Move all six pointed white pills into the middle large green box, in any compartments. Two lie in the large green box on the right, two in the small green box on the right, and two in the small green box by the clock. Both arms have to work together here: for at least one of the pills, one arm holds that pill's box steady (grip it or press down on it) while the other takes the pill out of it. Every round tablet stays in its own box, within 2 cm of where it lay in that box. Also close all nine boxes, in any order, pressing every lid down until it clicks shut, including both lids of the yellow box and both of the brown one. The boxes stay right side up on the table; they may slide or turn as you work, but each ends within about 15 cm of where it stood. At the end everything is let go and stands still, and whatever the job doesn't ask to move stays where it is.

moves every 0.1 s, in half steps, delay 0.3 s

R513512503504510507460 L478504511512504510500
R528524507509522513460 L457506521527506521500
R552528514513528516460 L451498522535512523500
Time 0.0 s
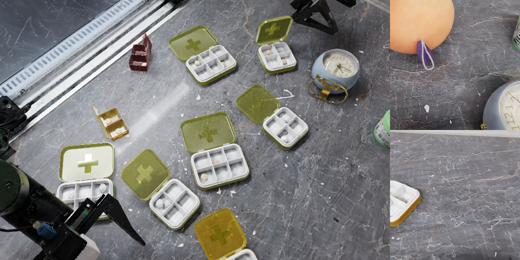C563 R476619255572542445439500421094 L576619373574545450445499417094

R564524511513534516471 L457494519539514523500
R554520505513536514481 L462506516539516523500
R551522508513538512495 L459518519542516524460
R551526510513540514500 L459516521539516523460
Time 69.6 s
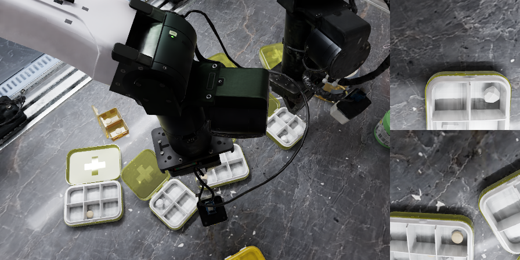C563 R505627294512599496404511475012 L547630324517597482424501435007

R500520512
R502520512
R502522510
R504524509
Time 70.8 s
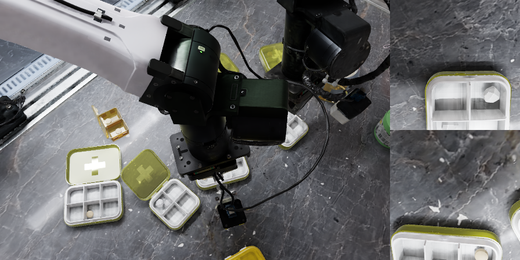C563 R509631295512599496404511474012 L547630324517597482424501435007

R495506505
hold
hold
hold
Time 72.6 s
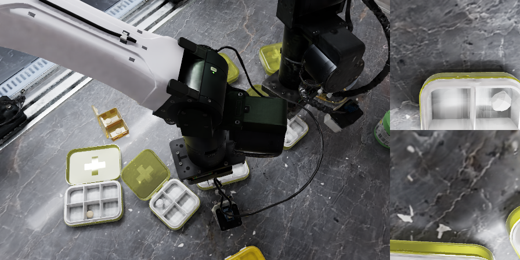C563 R505640296503600499404503473021 L546635325515598486424502436007

R498516498 L497518507
R498514498 L499506504
R500506498498502500500
R502498498498502498500
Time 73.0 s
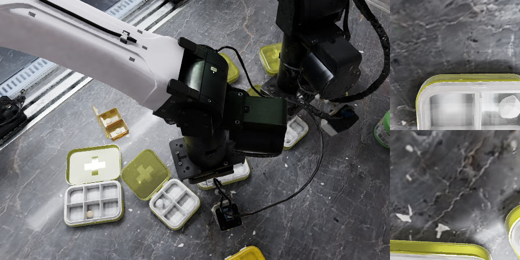C563 R506640296504600499404503473018 L546639326513599489424503436007

R505482497499502494500 L506500499499500496509
R509464496498502490500 L512500498498500492509
R513446495497502484500 L512500498498500492505
R516426497496502478500 L510500500501498494500
R500424492489490478491 L509508504
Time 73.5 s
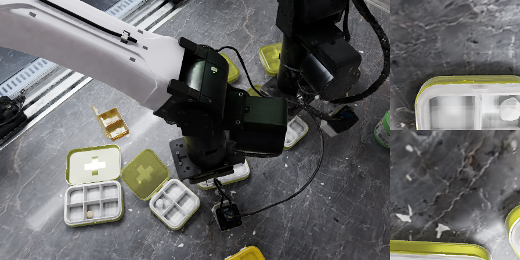C563 R506640296504600499404503473018 L546639325514598488424503436016

R483424487483478475491 L507514507505500497500
R464430485477466478495 L504526509508500498500
R456436483471460479500 L500538512510500500500
R456442483470456482500 L502530510508500500500
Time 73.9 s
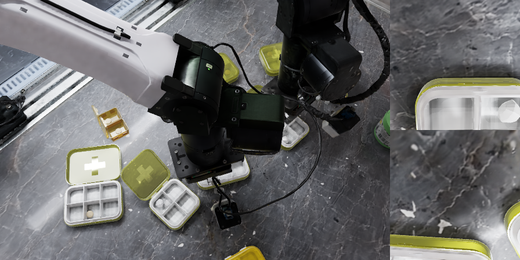C563 R504638296507600498405506469009 L546639324515598487424503436016

R454444483470456484500 L502524510506500499500
R456446483470454484500 L502524508506500499500
R454448485471454486500 L502524508506500499500
R454450485471456488500 L502524510508500498491
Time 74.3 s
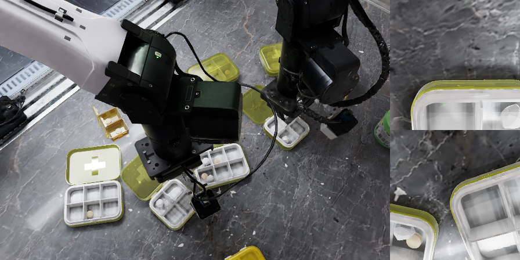C563 R493635296509599491414503450007 L546641325514598489424504436016

R456452486471458488500 L502524510506500499491
R479454488479470486500 L502520508506500499495
R500456488485482487500 L502520510506500499495
R516460489489490486500 L502520508506500499495
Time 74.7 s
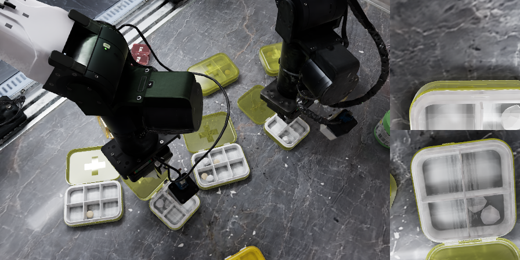C563 R482634295512598483427497432007 L546641325514598489424504436012

R514464491491496487500 L502520508506500499490
R514464491493498487500 L505500503502500498490
R513464491493500487500 L506478499495500495490
R513466493495500487500 L502458500493500497490
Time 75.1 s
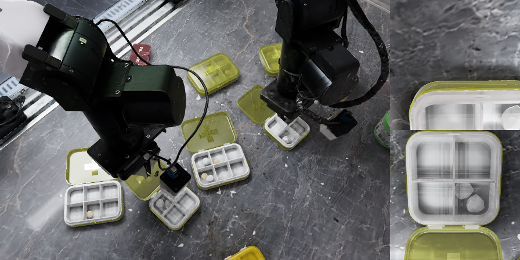C563 R480633295514597481433495426007 L546641325514598489424504436012

R509474494496500491500 L496438503491500498490
R505486497 L500418498487500495490
R502496500 L501398494480500492490
R502500500 L474408481487512495490
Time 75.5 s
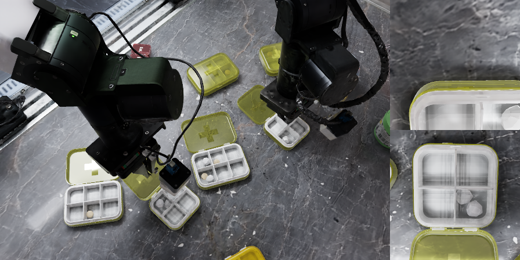C563 R482628294519596479433497426007 L546641325514598489424504436012

L445428472496524499490
L448450476502522502490
L438460468503528504490
L436472466507530505490
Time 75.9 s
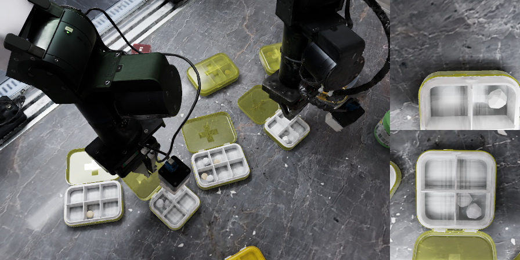C563 R482628294519596478433496426007 L544633323516598485422503438012

L436478466507532507490
L431476461505534505490
L431472461503534505490
L439468463501530506490
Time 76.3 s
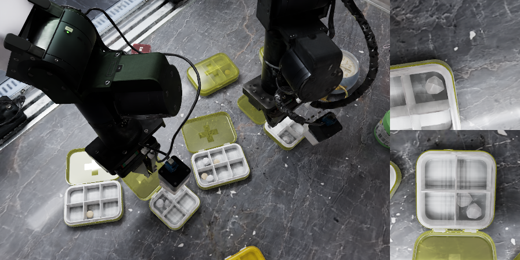C563 R482628294519596478433496426007 L533632316513598486412505452012

L450468467501526506490
L461476477501520504490
L466480484501514504490
L469484488499512504490
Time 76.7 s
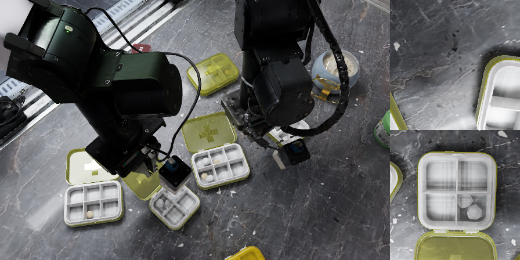C563 R482628294519596478433497426007 L525631309510598486407504464012

L473482487499510504490
L477478486497508505490
L478476484495508505490
L478476484495508505490
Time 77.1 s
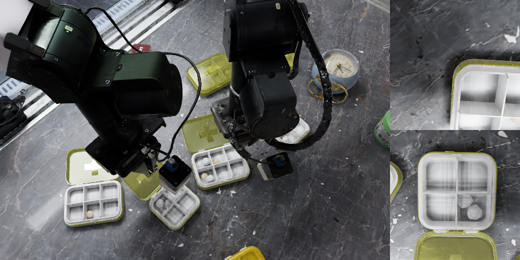C563 R482628294519596478433497426007 L521633307509599487405505470012

L478478484495508503490
L481476486496506503490
L484474491496506503490
L490470492495504503490
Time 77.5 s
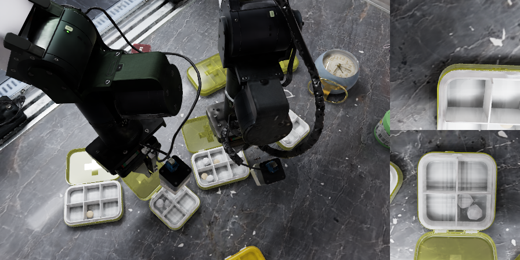C563 R482628294519596478433497426007 L520634306508599487404504472012

L493470495495502503490
L493470495495502503490
L493470495495502503490
L493470495
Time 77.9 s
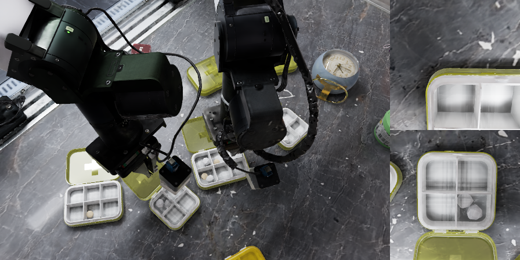C563 R482628294519596478433496426007 L518634305508599487404504473012

L495472495
L497474495
L497478496
L499480496
L499484496
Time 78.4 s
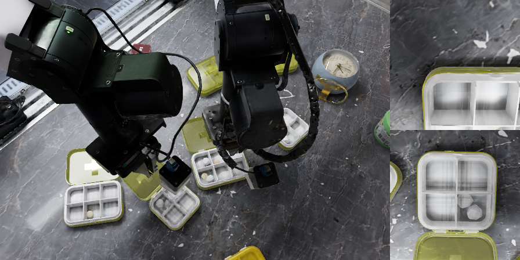C563 R482628294519596478433496426007 L518633305506599487404503474012

L500492498
hold
hold
L500504500
